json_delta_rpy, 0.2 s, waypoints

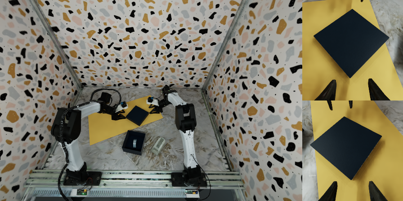R 456 -78 58, -7 77 -63, 100 8 -1, 49. L 404 119 61, 16 -68 -71, -97 -25 2, 50. Camera -125 -69 879, 63 -1 -77, 0 -100 2

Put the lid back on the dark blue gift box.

{"right": {"position": {"x": -8.1, "y": 8.3, "z": -27.5}, "rotation": {"roll": -0.5, "pitch": 0.3, "yaw": -2.0}, "grip": 0.53}, "left": {"position": {"x": 7.4, "y": -7.3, "z": -26.5}, "rotation": {"roll": 0.0, "pitch": -0.1, "yaw": -1.3}}}
